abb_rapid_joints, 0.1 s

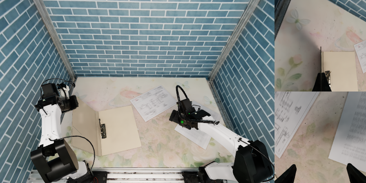R joints 23 77 51 -37 8 44, 297 -204 102, 46 4 -89, -34 -91 -21, 84. L joints 26 81 72 -49 24 -1, 342 391 204, 61 -15 -78, 21 -91 35, 3. Camera -130 55 896, 63 -1 -78, 0 -100 1
T_ROB_R: MoveAbsJ [23.0,76.9,50.5,-37.3,8.4,44.2], vmax, fine, tool0;
T_ROB_R: g_MoveTo 83.7;
T_ROB_L: MoveAbsJ [25.9,80.5,71.6,-49.4,23.9,-0.5], vmax, fine, tool0;
T_ROB_L: g_MoveTo 2.5;

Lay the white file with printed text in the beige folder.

T_ROB_R: MoveAbsJ [15.5,74.3,48.8,-41.0,6.6,39.1], vmax, fine, tool0;
T_ROB_R: g_MoveTo 83.6;
T_ROB_L: MoveAbsJ [26.0,80.5,71.7,-49.1,23.4,-1.2], vmax, fine, tool0;
T_ROB_L: g_MoveTo 0.0;
